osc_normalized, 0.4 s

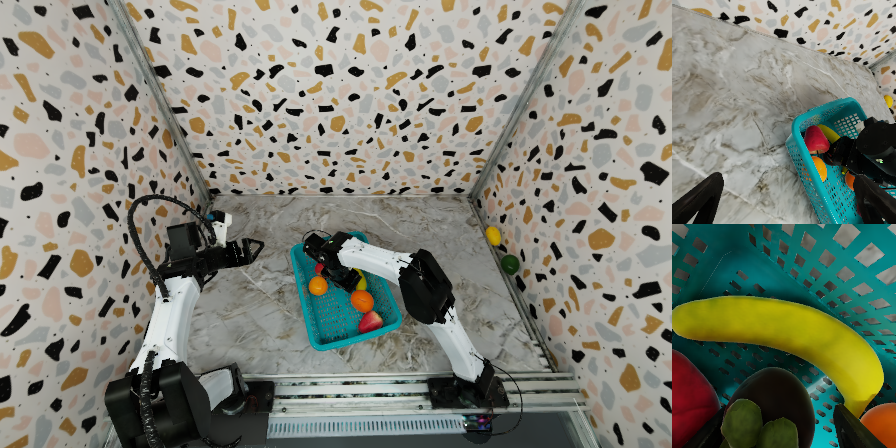R 322 11 36, 20 -17 -96, -62 -79 1, 73. L 328 282 221, 68 -49 -54, -21 -84 50, 93. Camera -125 59 857, 64 -3 -76, -2 -100 2

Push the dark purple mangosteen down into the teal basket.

[0.005, 0.002, -0.001, 0.011, -0.002, 0.006, -0.57, 0.000, 0.007, -0.001, 0.003, 0.002, 0.003, -1.00]
